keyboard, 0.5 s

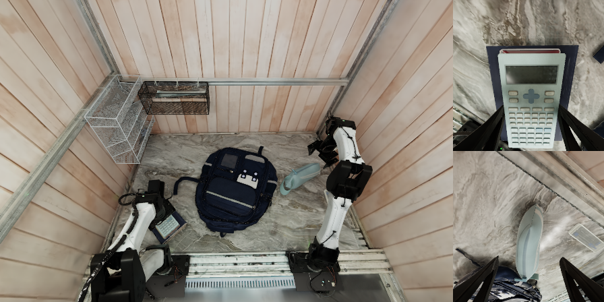R 462 760 556, -3 100 3, 52 4 -86, 93. L -297 837 294, -15 98 14, 71 1 71, 78. Camera 888, 0 78 63, 100 0 0

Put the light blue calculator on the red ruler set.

L> f1 z16
